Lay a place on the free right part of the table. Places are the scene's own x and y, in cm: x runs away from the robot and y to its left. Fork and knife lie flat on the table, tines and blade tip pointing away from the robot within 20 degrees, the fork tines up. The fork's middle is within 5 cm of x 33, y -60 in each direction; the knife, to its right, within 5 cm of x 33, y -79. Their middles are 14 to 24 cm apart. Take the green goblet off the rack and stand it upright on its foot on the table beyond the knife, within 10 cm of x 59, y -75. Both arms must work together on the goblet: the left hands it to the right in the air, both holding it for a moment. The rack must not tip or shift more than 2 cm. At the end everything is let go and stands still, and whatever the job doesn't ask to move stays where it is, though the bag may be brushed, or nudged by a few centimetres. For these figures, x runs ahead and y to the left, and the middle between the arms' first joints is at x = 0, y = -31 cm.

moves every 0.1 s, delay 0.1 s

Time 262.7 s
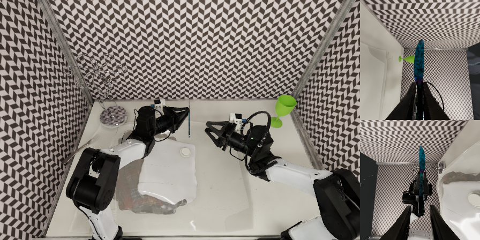C552 R523660370416500554499600500037 L507660391581503558501400502012

L504502500
L502505501
L501507502
L501509502
L500509502
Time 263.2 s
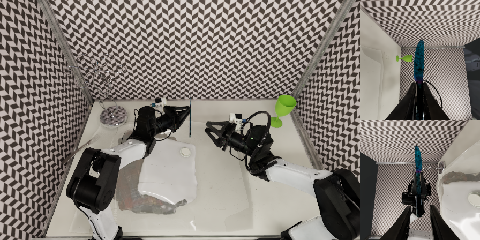C552 R523660370416500554499600500037 L508658390582499557500400499012

L500507502
L500504501
L500502500
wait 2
R496501502
R491501505
R481501511501500499500
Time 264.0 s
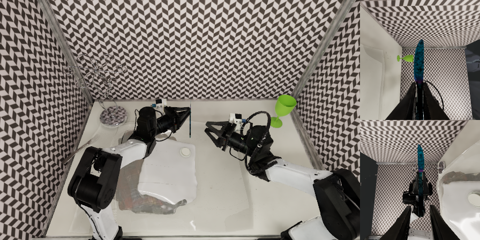C552 R522660369416500554499600500037 L508660390582500557500400500012

R475500518
R478496519503503500500
R483494518503504500495
R486495517502504500495
R486494517502504500500
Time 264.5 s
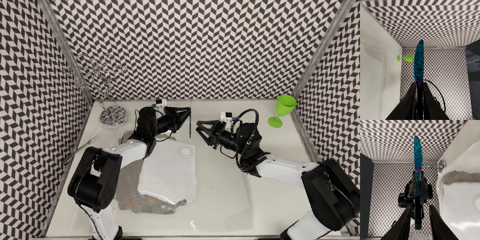C552 R514661372415501552501600500034 L508660390582501557500400500012

R487496516502503500500
R490498514501503500500
R492499514
R492498513
R492497512
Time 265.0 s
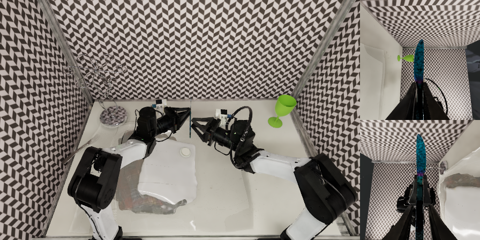C552 R510661376415500553501600502033 L508660390582501557500400501012

R493498511
R494499511
R495500510
R496501509
R497501507
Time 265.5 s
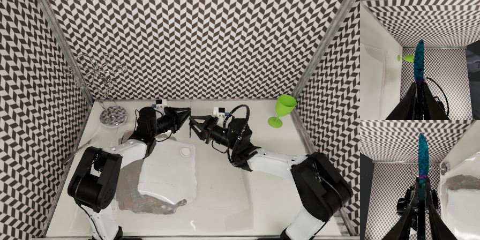C552 R508660377416499554500600502033 L508660390582501557500400501012

R498501507
R499501507
R499501507
R499501506
R500501504
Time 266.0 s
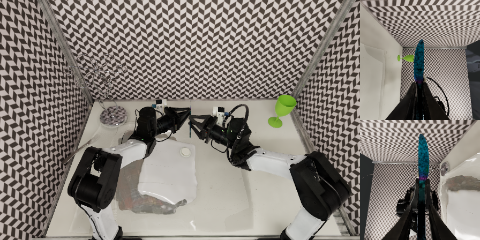C552 R507660378416499554500600502033 L508660390582501557500400501012

R500501502
hold
hold
hold
hold
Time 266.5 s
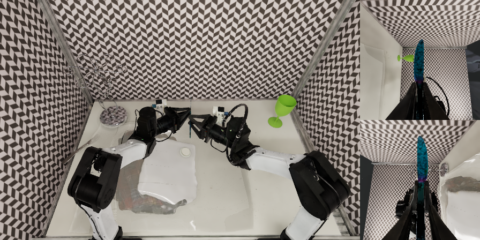C552 R507660379417500555501600502033 L508660390582501557500400501012

R500499500500500500468
R500499500500500500468
R500498500501500500488
R500498500501500500488
R500498500501500500488
R500498500
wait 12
L500500500500500500507
hold
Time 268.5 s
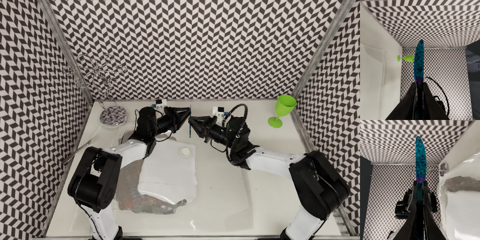C552 R507661379417500555501600501014 L508660390582501557500400501012

hold
hold
hold
L494500496500499500514
L489500492500500500514
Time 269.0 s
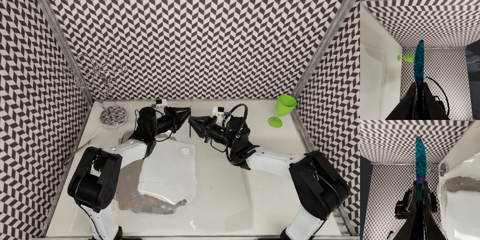C552 R507661379417500555502600502014 L508660390582501557500400501015

R506501504500501499490 L476502488500499503516
R512503508501503498490 L466500486502499505507
R522507514502505493490 L459504495503497510500
R532512520503508490490 L460508503504497514500
R533514519502508489490 L470511506504498515500
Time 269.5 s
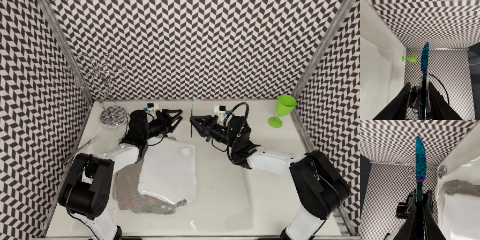C552 R510662381418502557507600506014 L498663388580506560506400502033

R535515517502508488490 L471515506503499516500
R537515514502508486490 L470513507504499518500
R538515513503508486490 L468508509505499518500
R542515512503508485490 L465506508505500519500
R543517510502508484490 L464506505504502519500
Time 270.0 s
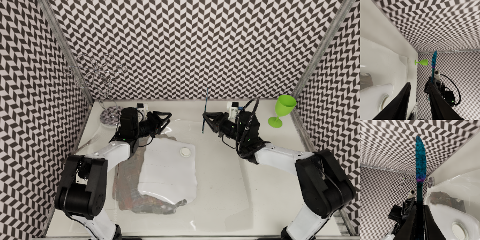C552 R524666390426511567524597510014 L486672391575522562526403504033

R543521508500508484490 L464508503504502519500
R544523506499508484490 L464508498503503519500
R544525504498507483490 L463509495502505519500
R544525502498507483490 L463507493502506518500
R546524500498506483490 L462504490502507518500
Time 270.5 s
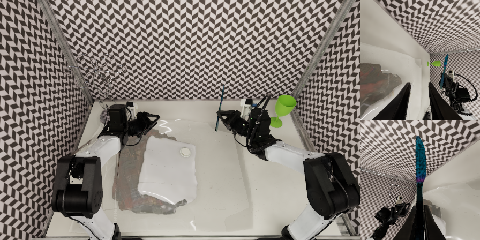C552 R540671396437521575544589511014 L472678392568538562547412503033

R546524498497506483490 L462505485501508517500
R547524496497506484490 L462505482500509517500
R546525494496505484490 L463502477500510515500
R546526491495505483490 L465499473500511514500
R546525490495505483490 L466499470499512513500
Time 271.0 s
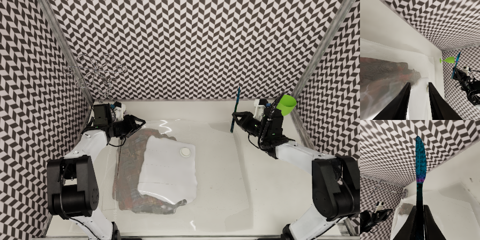C552 R558677398450533580562578507014 L456682389562553557564423502033

R533520489495503488490 L477496476500511509500
R532520486494502488490 L479494478501511508500
R535521484494502488490 L479495478501511508500
R542523483493503486490 L473496478501510509500
R533520484494503490490 L479496483501508507500
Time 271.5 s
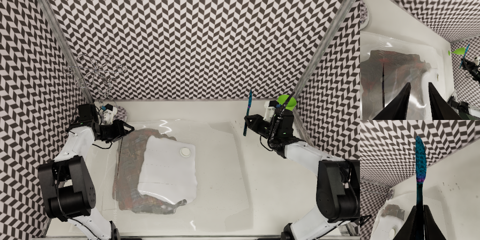C552 R573682397461543582576565503014 L445683381560562551574433496033

R532521482493502489490 L479501490501507509500
R533522479492502489490 L476507496502506511500
R540523477491502487490 L468510501502504513500
R531519479492502491490 L472511502501502510500
R529520476492501491490 L471512503501502512500
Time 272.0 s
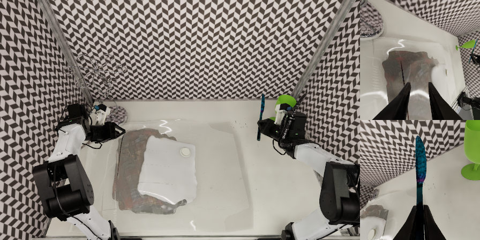C552 R588687395473552581586551497014 L436683379555568549581443489033

R529522473491500490490 L469512505502502513500
R537524470490501489490 L462513507502502516500
R527519474491501492490 L469511506501501512500
R525520471490500492490 L468511505501502513500
R525521468489499492490 L466512505501502514500
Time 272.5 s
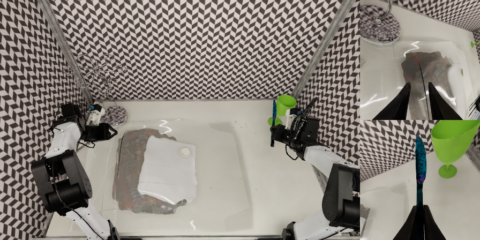C552 R601691389483560578593537493014 L426688381545574550589456486033

R532523463488499490490 L459513506501502516500
R524520468489500494490 L467511504501501512500
R520521466489499494490 L466511503500502513500
R520521463488498494490 L464510503500503514500
R527522458487499492490 L457512505500503516500
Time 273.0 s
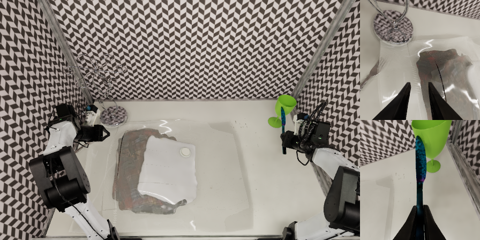C552 R613695382491568573597523491014 L416691383534580550594471483033

R519519464489500495490 L466510502500502512500
R515520461488498496490 L465511500499502513500
R514521458487497496490 L463511500499503514500
R520522452485497495490 L455513501498503516500
R512519460487498498490 L463511501499503513500
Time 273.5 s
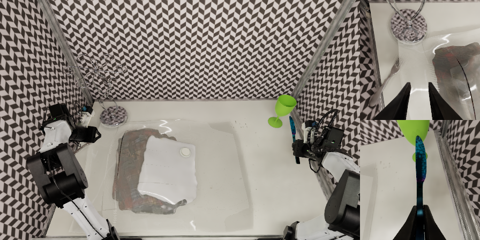C552 R624699371499575566599509491014 L404695383522585549597486481033

R508520458487497499490 L462511499498503514500
R507521455486496499490 L460511497497504515500
R510522451486497499490 L456511498497504515500
R506529455487497500490 L458511497497503514500
R500537460488497501490 L464510496497503512500
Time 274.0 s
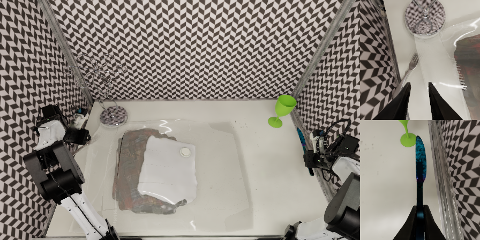C552 R633702360504582557600499494014 L391699383509588546597502477033

R494532470490498503490 L476507498498502508500
R492534479493499504490 L483504500499501505500
R493533487495501505490 L488503501499500503500
R492537487496502506490 L490502501
R492530488496503506490 L491502501
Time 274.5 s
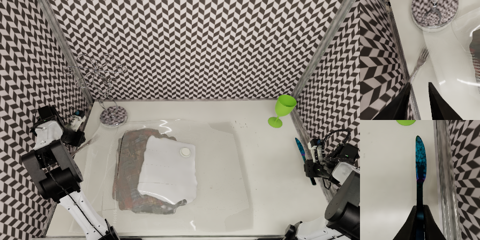C552 R634711354505585552600496498014 L386701382502590544596510475033

R493524489497503505490 L492503500
R494521491498503505490 L494503499
R493522490497503506490 L496502499
R491524488496503506490 L498500500
R491523487496503506490
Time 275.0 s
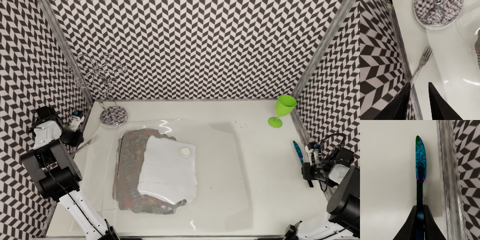C552 R635717354505585552600495498014 L384701382501590543596511475033

R490522487496503506490
R490520487496503507490
R490518488496503507490
R490517487496503507490
R489516487496503507490
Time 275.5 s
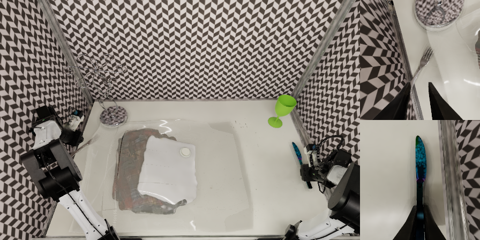C552 R635720354506585553600494498014 L383701383501590544596511475033

R489516486495503507490
R488515485495503507490
R488515486495503508490
R488514485495503508490
R488514485495502508490
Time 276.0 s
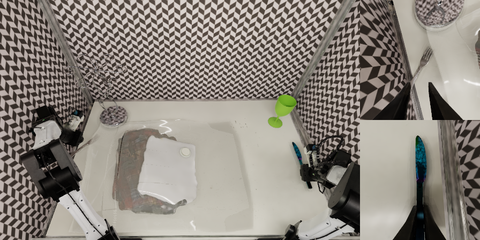C552 R635721354506585553600494498014 L383701383501590544596511475033

R489512487496502507490
R491509490497502506490
R491509490496502506490
R491509490496501505490
R492508491496500504490
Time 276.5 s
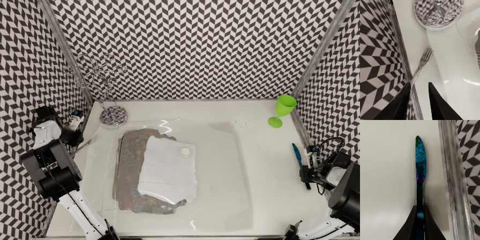C552 R635721353505585553600497496014 L383701383501590543596511475033

R492508491496499503490
R492508492496499503490
R492508492496499503490
R493508491496499503490
R493508491496499503490
R493508491495499503490
R492508492495499503490
R493508492495499503490
R493508491495499503490
R494508491495500502490
R494508491495500503490
R496506493497500502514 L499505501
R497504495 L498510502
R498502498499500501516 L495522504499500500500
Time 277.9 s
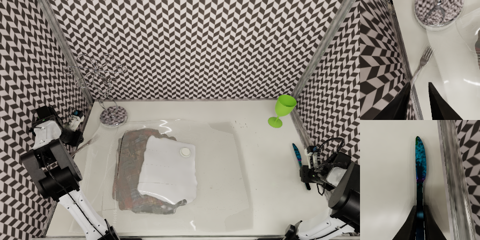C552 R635721353505584554600498495020 L383702382501590543596510475033

R499500501500499500505 L492531507498500501500
R499498501 L492536507
R499496501 L491536507
R499486501 L492530507
R499475501 L494527505501500503500
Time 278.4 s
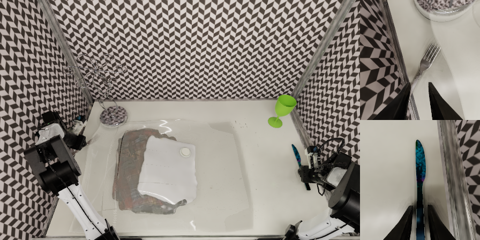C552 R634721353504584553600499495030 L382714384503592540596508475033

R499461502 L495522503
R503447508503500496500 L497517501
R508446516507500494500 L498511501
R512444520509500492505 L498508500
R512449518508500492505 L499508500
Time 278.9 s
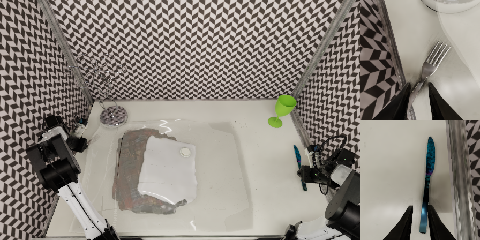C552 R630714348498588547600505496031 L381720386502591541596509475033

R511451518508500492500 L500508499
R512451519510501491500 L500509498
R513454519510501491500 L501508497
R515459519510501491500 L501508497
R516461521510501491500 L501507497
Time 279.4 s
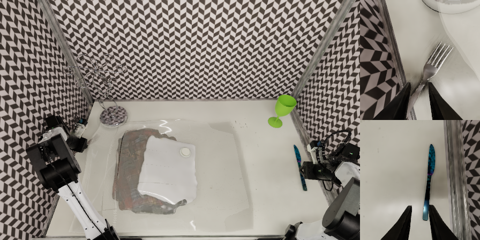C552 R628707348496589545600507496034 L380720386501591542596510475033

R516462521511501490500 L501506497
R516461521511501490500 L501505498
R516459522512501489500 L501504498
R516458523512501489500 L501504497
R517460523512501489500 L501504496
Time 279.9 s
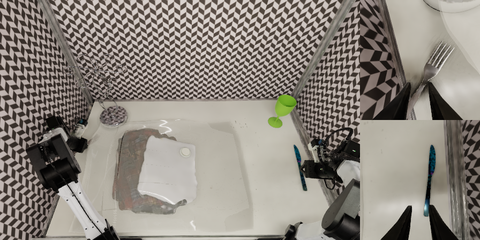C552 R627704347495590544600508496034 L380721386500591542596511475033

R517464522512501489500 L501504496
R517467521512501489500 L501504496
R517467522512500489500 L502504496
R517467522513500489500 L502504497
R518468522513500489500 L502504497
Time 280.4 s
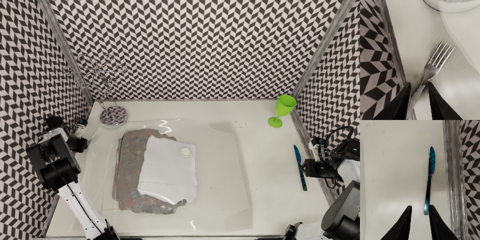C552 R627702348496590544600507495034 L380721386500590543596511475033

R516471521512500490500 L502504496
R513480516509500493500 L501504496
R508490510505500496500 L501504496
R504497505 L502504496
R502500502 L502504497
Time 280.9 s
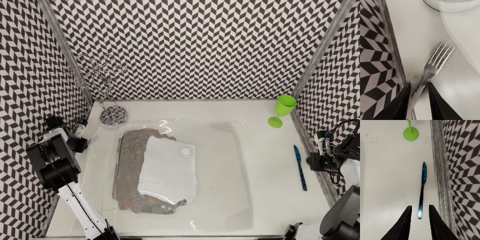C552 R631694353503585553600499496034 L380721386500590543596511475033

L502504496
L502504496
L501504496
L502504496
L502504496
L502504496
L502504496
L502504496
L501504496
L501504496498500499467
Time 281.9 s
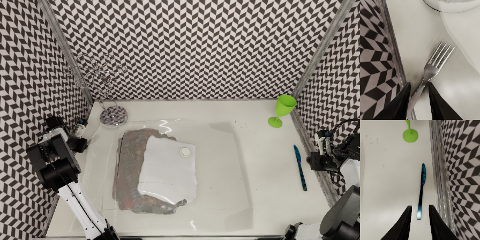C552 R632694353504585553600498495034 L380721386500590543596511475033

L502504496498500499467
L503504497498500499486
L508507493496499496493
L507507492496499496493
L506507493496499496493
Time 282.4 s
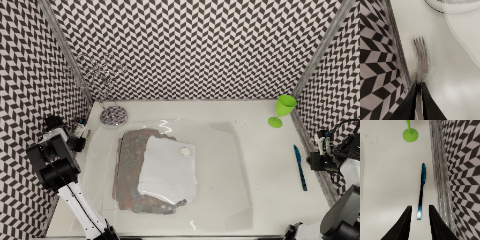C552 R632694353504585553600498495034 L378720387498590544596515475008

L506507493496499496493
L506506493496500497493
L505506493496500497493
L505506494496500497493
L505506494496500497493
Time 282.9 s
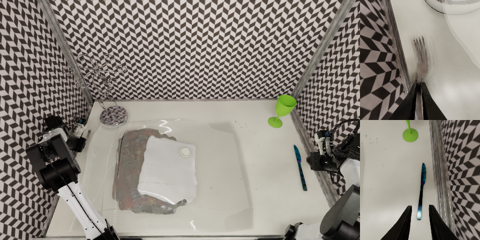C552 R632694353504585553600498495034 L379720387498590544596514475008

L504506495497500498493
L503506496
L503506496
L503506496
L503506496
L503506496
L503506496
L503506496
L503506496
L503506496
L503506496
L504506497498498499493
L505506497498496499493
L507505497498492499493
L509505498498488499493
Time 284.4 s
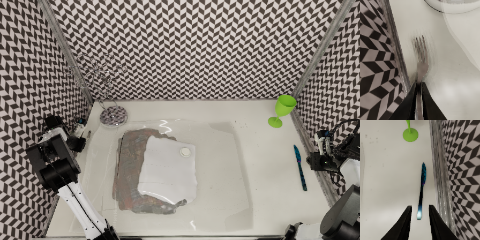C552 R632695353504585553600499495034 L379720387499590543596513476008

L512504498498485498514
L514504499499483497500
L514503500500486496522
L500500500500500500512
L500500500500500500506
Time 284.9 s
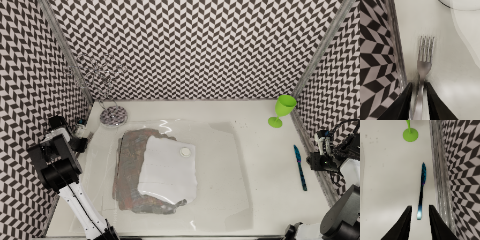C552 R632695353504585553600499495034 L380721385494592540598512487028

L501500501500503501500
L500500503
L499500503
L499500503
L499500503
L499500503
L499500503
L499498502
L499496502
L498495499501506501500
L498494497501509501500
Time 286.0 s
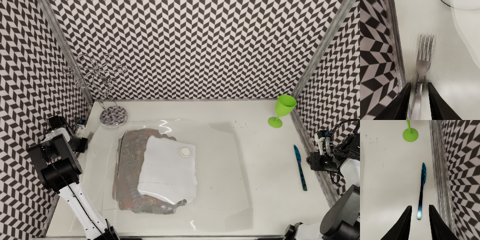C552 R632695353504585553600499495034 L381721384495592539599511487031

L497494498501509501500
L496495498501511501494
L494497497502513502494
L492497500503511503500
L489498502503507504500
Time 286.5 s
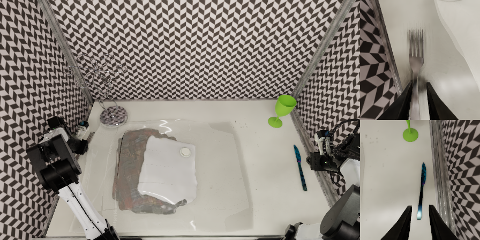C552 R632695353504585553600499495034 L383721382503593536597506476026

L489498504503504505500
L489498504503503505500
L488498504503502505500
L488498504503502505500
L488498504503501505500
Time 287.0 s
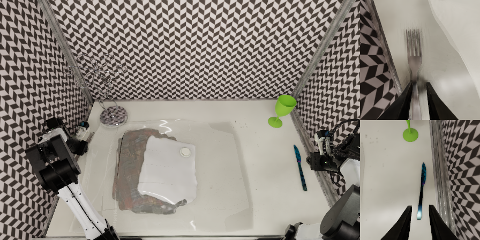C552 R632695353504585553600499495034 L383721381505593537596506473026

L488498504503501505500
L489498504503501505500
L489498504503500505500
L489498504502500504500
L490498503502499504500
